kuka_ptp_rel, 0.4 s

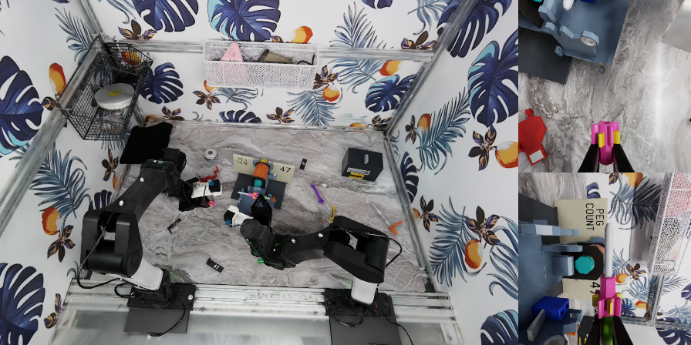R joints 69 106 45 40 66 -70, 287 8 145, 99 2 -16, 16 -3 99, 10. L joints -5 88 62 -57 31 78, 276 193 122, 7 -52 -85, -100 -9 -2, 11. Camera -144 17 936, 56 0 -83, 3 -100 2

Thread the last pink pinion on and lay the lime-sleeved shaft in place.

R: GRIP(0.0)
L: PTP_REL {A1 -5.13, A2 6.32, A3 9.60, A4 -3.17, A5 -0.31, A6 1.33}
L: GRIP(0.0)
